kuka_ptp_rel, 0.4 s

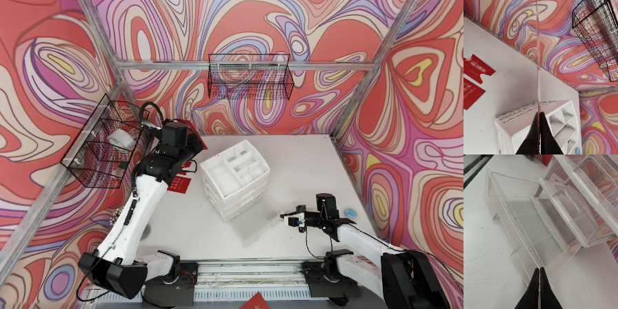R joints 7 61 13 -3 -51 -79, 197 -146 71, 30 82 -48, 86 -2 51, 4. L joints -18 73 84 -43 -4 -47, 365 203 350, 83 -19 -53, 22 -77 61, 1. Camera -123 75 879, 63 -1 -77, -1 -100 0

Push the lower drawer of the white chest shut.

R: PTP_REL {A1 6.00, A2 8.09, A3 2.03, A4 10.94, A5 3.90, A6 6.81}
R: GRIP(4.8)
L: PTP_REL {A1 3.34, A2 6.52, A3 0.35, A4 3.52, A5 0.18, A6 -3.60}
L: GRIP(0.0)
